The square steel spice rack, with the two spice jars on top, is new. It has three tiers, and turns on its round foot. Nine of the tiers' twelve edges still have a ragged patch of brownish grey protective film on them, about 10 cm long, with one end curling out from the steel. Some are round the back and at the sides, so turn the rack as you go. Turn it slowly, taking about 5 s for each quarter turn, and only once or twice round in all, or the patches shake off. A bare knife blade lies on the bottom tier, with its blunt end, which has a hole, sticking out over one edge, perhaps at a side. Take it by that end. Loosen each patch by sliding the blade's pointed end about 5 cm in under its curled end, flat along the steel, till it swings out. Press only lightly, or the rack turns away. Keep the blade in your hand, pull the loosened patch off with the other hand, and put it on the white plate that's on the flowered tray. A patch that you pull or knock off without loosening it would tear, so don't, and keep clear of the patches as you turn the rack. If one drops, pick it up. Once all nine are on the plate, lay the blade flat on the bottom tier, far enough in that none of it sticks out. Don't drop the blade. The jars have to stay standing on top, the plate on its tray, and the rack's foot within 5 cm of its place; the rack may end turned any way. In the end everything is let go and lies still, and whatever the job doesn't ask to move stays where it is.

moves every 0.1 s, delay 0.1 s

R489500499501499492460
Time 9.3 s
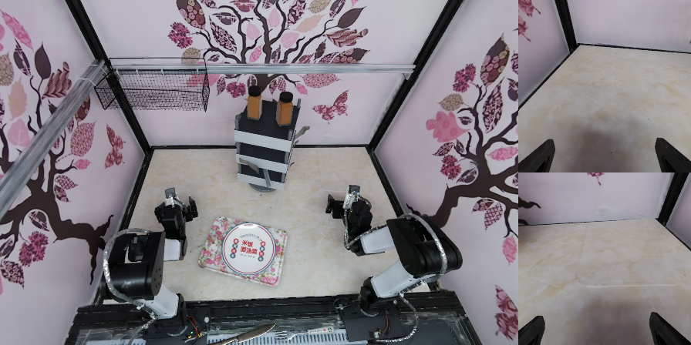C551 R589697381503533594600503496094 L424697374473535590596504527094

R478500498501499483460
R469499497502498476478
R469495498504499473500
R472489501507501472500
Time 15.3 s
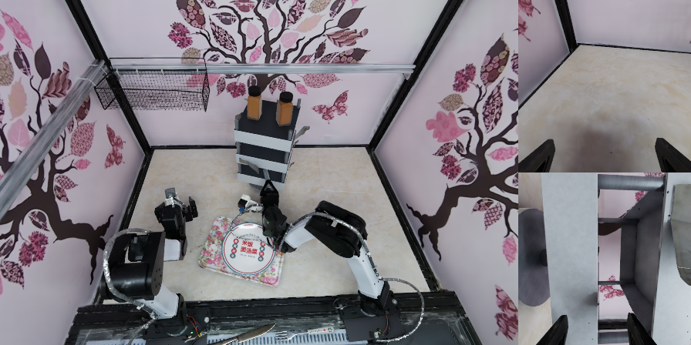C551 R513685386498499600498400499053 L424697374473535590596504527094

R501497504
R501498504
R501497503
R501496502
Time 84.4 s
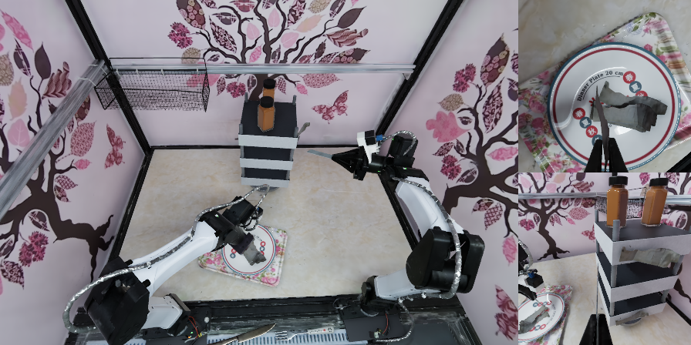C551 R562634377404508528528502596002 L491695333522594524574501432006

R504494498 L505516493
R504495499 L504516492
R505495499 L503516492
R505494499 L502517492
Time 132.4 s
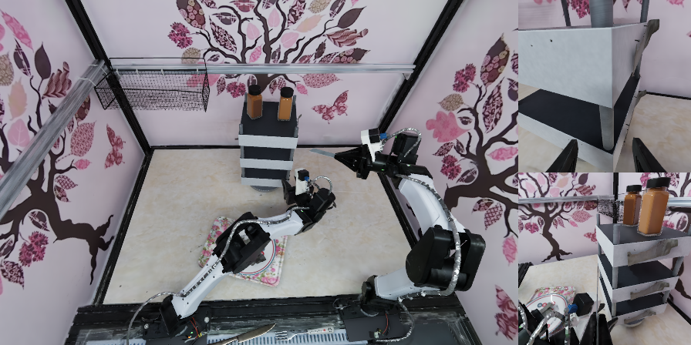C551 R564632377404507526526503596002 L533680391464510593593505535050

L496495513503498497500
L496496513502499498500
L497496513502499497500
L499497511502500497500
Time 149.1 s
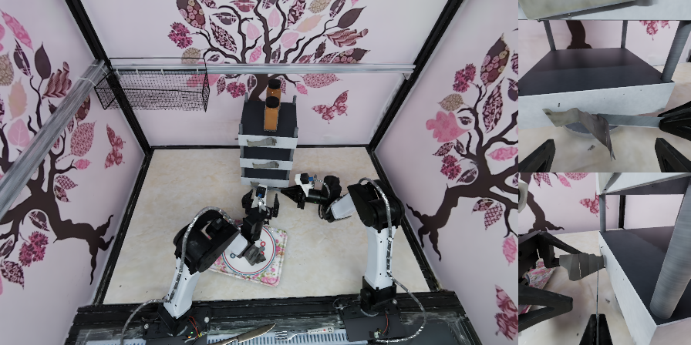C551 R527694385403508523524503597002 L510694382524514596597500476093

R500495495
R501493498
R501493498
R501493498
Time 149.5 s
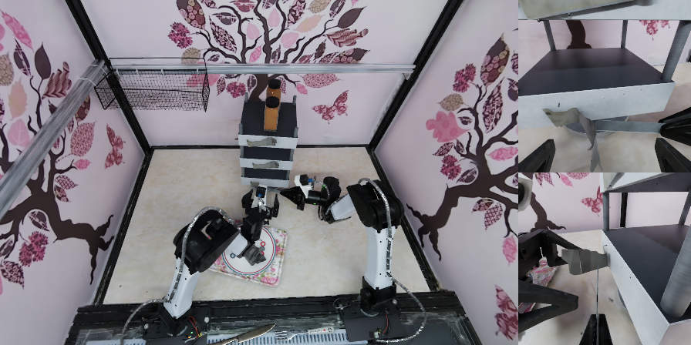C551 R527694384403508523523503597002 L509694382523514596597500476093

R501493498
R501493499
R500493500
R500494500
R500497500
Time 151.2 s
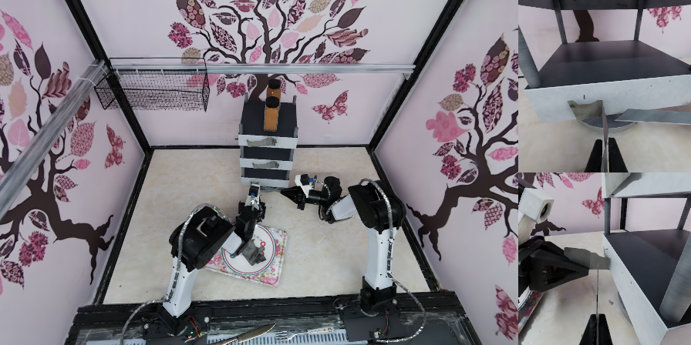C551 R527693383403507523523502597002 L502697384522517596597501478006

R528490496 L502483499504501497500
R538487495501499500499 L502482499504501497496
R544485496501500500499 L502482492503501497496
R542487493500499499499 L502481484502502498496
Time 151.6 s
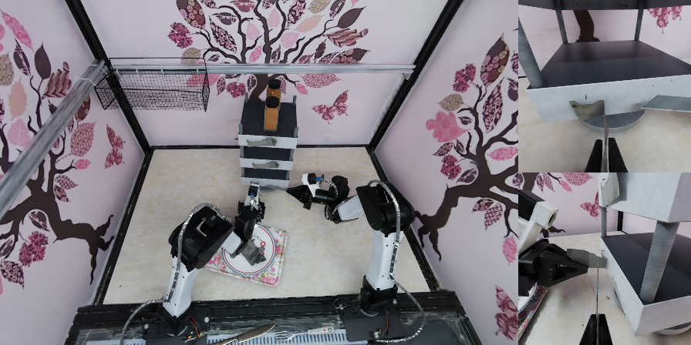C551 R535689383404507526526501597002 L502697384522517596597501478006

R538489489498499499499 L503481480501502498496
R531481489498500499499 L505477476497504500496
R526475490498502499499 L505478473492505503496
R522472491498503500499 L503481471488506505496
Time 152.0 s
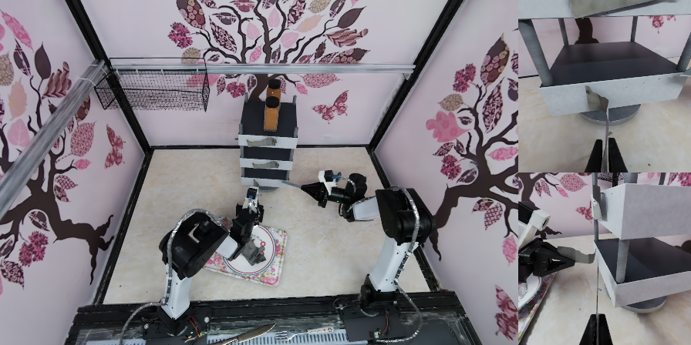C551 R547681382405507530530500595002 L501693378524519595597502475006

R516479493497503500499 L500486467484508507496
R511490494496502500499 L498496461479509510496
R509497496494501500499 L495506458476510512496
R509497497494502500499 L494510457474511512496
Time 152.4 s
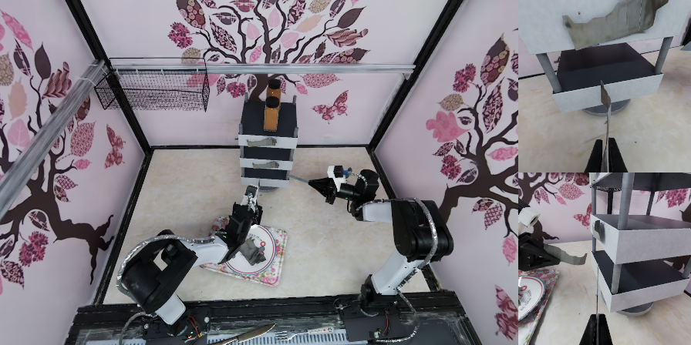C551 R551672380406506533533497594002 L500683370528530591595505469006

R509494498496502500499 L492516458473511513496
R508492498497502500499 L491515459473511513496
R508493499496502500499 L490509462475511512496
R509493500496503500499 L490506462476511511496
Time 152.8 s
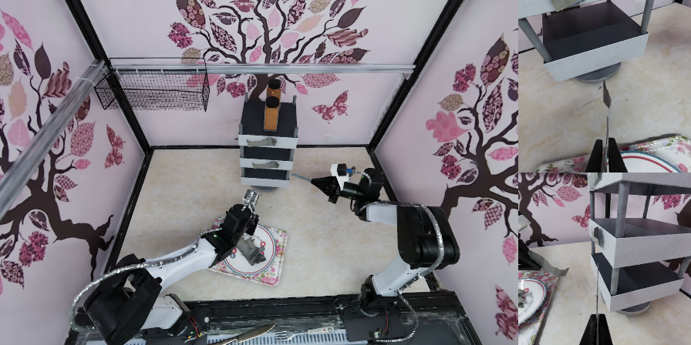C551 R553668379406506535535498594002 L497686358532554578590508457006

R507495501496503500499 L487505462476511511496
R504497503496503500499 L486505462476511512496
R499501506495502500499 L486505462476511512496
R495503508495502500499 L486505461476511512496
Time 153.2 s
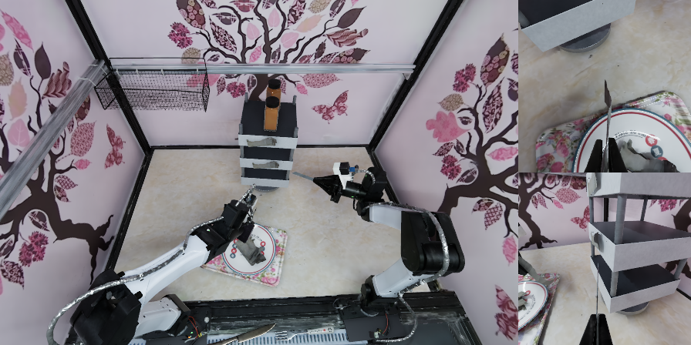C551 R554666378407506536536499593002 L493687348531573561585507448006

R493501509496502500499 L486505461477511512496
R490498509497502500499 L486505461477511512496
R489496510 L490508463477511511496
R489495511 L494513464477510511496
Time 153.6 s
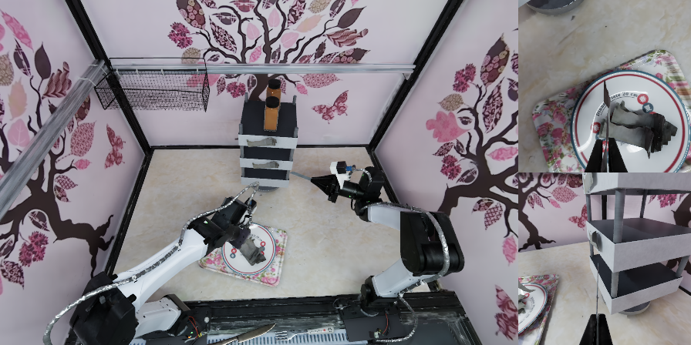C551 R552666379408508537538502593002 L489689339527588540578505438006

R493496509 L496511473483507508496
R496497509 L502512481490505504496
R498499508 L508509489495503501496
R497498507 L512511493498502500496
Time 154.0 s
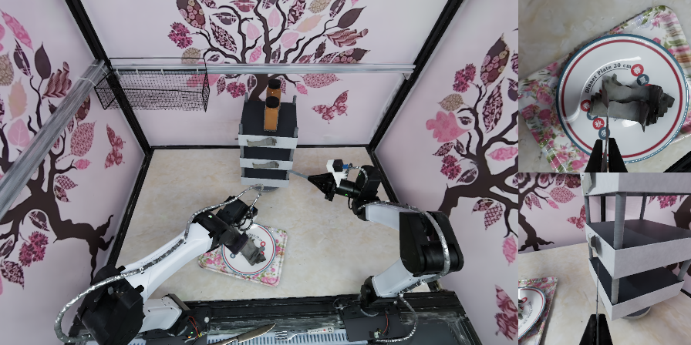C551 R549665380408508538539502592002 L487693332521595525575501433006

R496498507 L512513494
R497498507 L510512496
R498498507 L509508499
R498499506 L508507500
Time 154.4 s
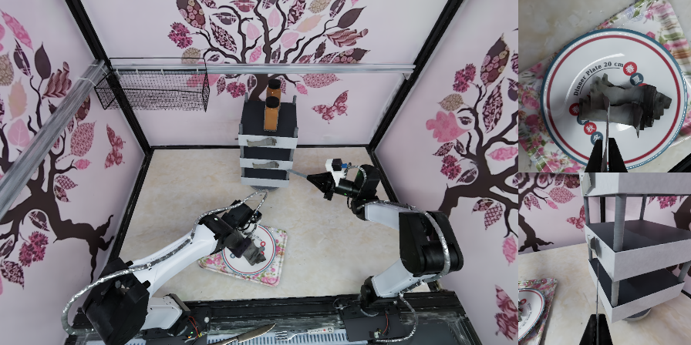C551 R548665380408508539539502592002 L490697331521595523573501431006

R497499506 L508507499
R497499506 L507508498
R498499506 L506507498
R499499506 L505504498
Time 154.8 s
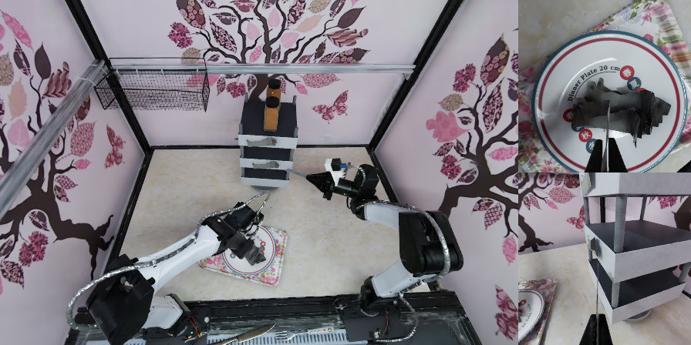C551 R548664380408508539539502592002 L491699331522595523572500431006

R499499506 L503503498
R499501505 L501503497
R499503503 L501503497
R500504501 L500503497
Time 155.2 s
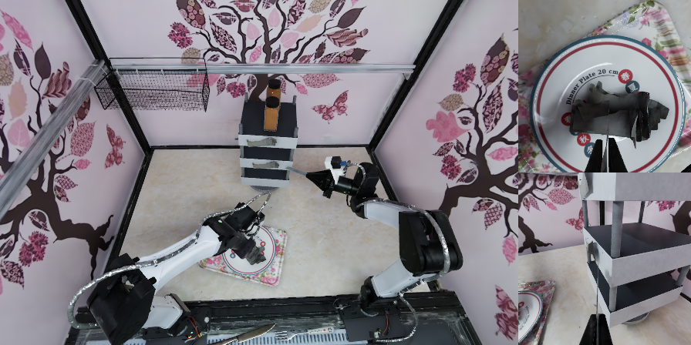C551 R548663382408508539539502592002 L492699331523594524573500431006

R500502501 L500503497
L499503497
L498502498
L498502498
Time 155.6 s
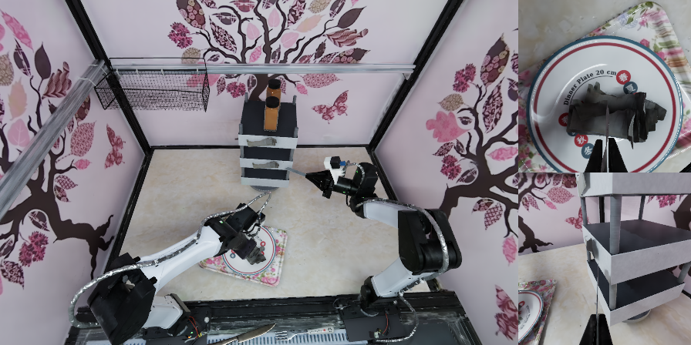C551 R548664382408508539539503592002 L493700331523594524573499432006

L497502499
L497502499
L498502499
L498502499
L498502498499501501540
L498501498499501501540
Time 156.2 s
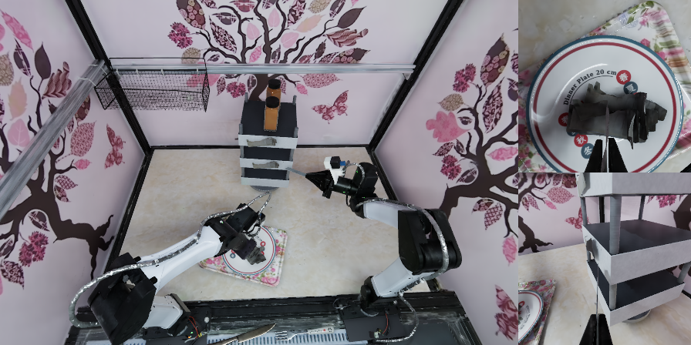C551 R548664382408508539539503592002 L493700330522595523573500432012

L499500499500501500540
L502495503502501498540
L504494504502501497540
L504494504502501497524
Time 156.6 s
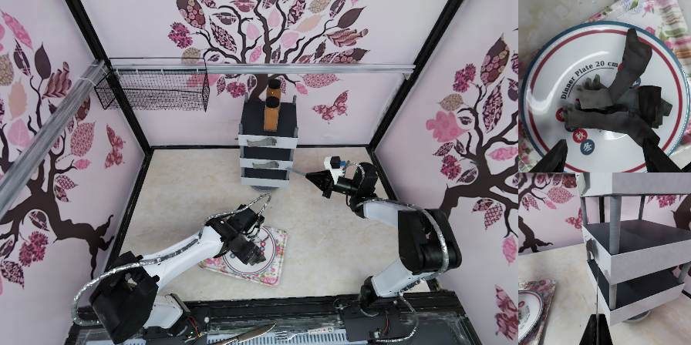C551 R548664382408508539539503592002 L492702329520596521574500432078

L504494503502501497507
L504494503502501498500
L504495503502501498500
L503495503
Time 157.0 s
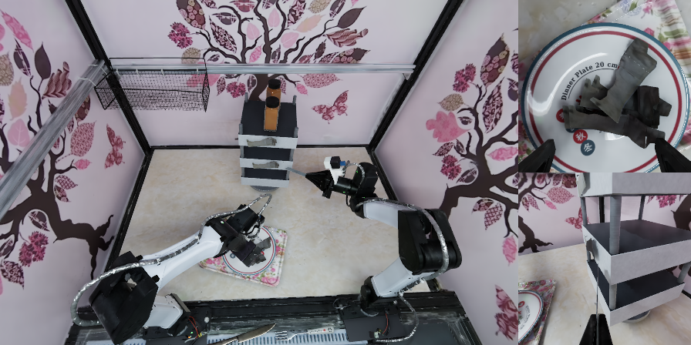C551 R548664382408508539539503592002 L492701329520596521573500432093

L503496502
L502497502
L502498501
L501483502501499499500
